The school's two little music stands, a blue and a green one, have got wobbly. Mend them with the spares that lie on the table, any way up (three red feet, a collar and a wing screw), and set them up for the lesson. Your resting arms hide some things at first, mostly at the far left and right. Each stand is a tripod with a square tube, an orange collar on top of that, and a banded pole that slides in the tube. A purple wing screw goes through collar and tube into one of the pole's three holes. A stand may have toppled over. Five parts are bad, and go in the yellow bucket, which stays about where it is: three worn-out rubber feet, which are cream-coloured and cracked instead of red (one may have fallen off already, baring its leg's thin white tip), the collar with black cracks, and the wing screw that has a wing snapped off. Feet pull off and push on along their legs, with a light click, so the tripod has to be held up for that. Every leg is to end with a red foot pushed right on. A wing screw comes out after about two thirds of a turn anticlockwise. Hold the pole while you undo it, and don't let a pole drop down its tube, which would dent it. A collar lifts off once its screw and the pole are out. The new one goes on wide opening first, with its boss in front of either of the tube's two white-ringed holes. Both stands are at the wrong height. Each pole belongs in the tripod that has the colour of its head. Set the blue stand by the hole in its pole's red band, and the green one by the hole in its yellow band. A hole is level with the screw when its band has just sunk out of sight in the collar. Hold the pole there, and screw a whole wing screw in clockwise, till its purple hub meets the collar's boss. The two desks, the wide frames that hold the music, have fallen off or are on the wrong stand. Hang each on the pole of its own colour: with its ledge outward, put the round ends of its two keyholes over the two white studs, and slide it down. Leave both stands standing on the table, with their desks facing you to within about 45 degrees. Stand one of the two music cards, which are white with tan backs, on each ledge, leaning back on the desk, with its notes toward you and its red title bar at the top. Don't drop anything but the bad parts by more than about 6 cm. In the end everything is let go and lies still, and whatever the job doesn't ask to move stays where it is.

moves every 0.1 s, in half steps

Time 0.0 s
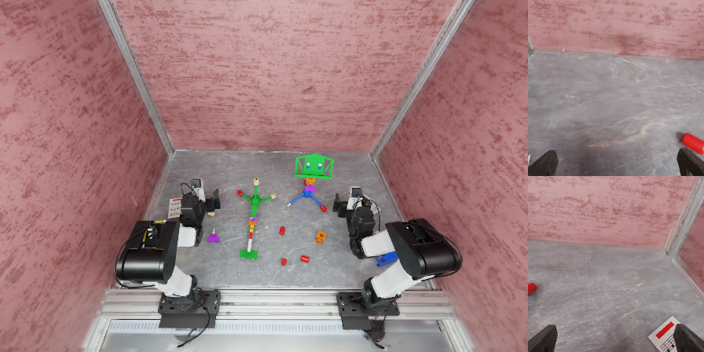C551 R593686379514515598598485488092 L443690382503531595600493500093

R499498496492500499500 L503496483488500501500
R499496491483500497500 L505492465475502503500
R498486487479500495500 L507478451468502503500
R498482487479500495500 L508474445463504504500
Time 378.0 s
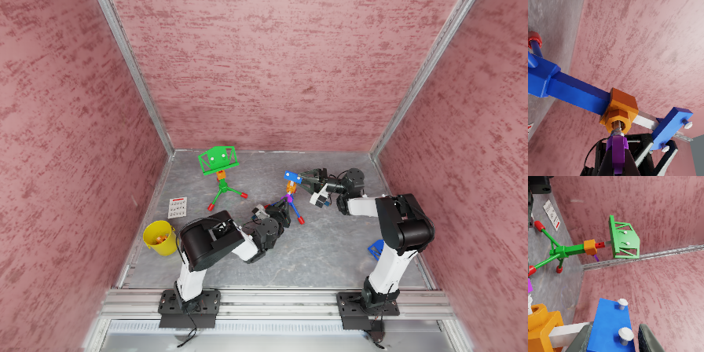C551 R534660377401495516507402516038 L527677365541499591458411518006

hold
hold
hold
hold
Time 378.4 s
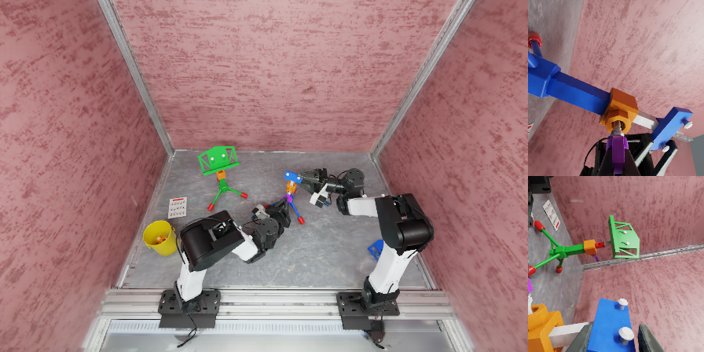C551 R534660377401495516507402516037 L527677365541499591458411518006

hold
hold
hold
hold
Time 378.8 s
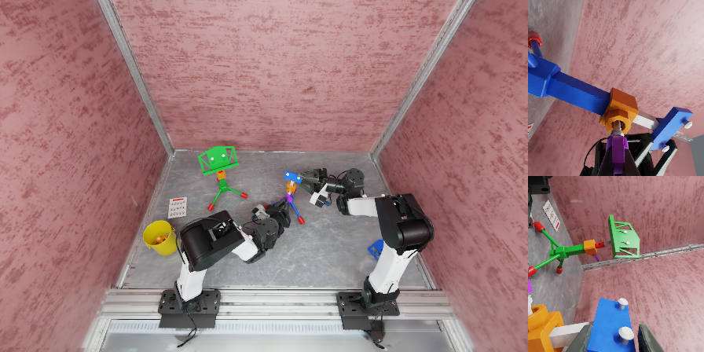C551 R534660377401495516507402517037 L527677365541499591458411518006

R501498502502500499492
R500498500502500499492
R500496500502500499495
R500496500
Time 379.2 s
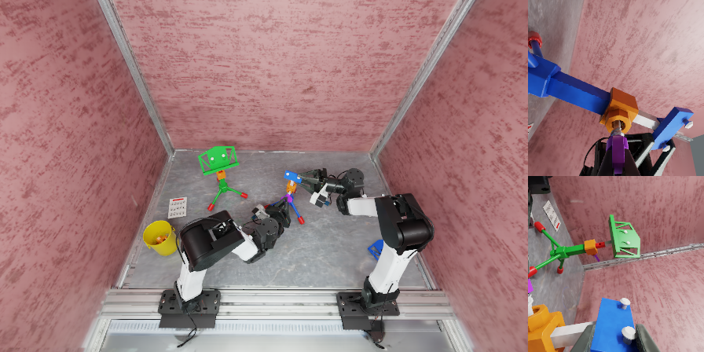C551 R534660377401495516507402518033 L527677365541499591458411518006

R500496500
hold
R499496498503500500490
hold
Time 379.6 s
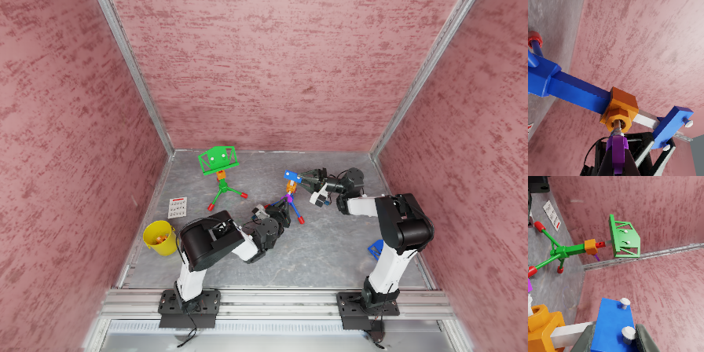C551 R534660377401496516507402518032 L527677365541499591458411518006

R500496497503500500504
hold
hold
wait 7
L502500506500498500509
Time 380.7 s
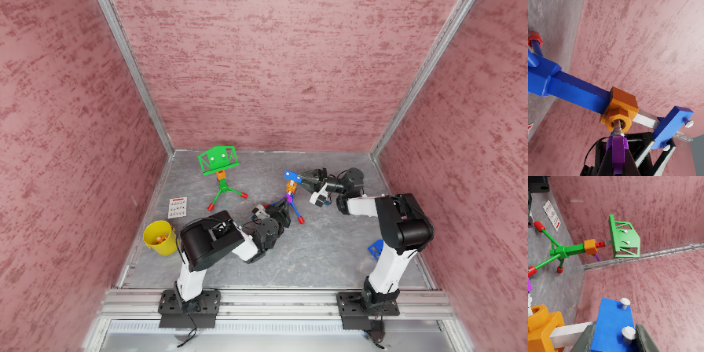C551 R534660377401495516507402517032 L527677365541499591458411518007

L505500511
L507500517
L509500520
L510502525
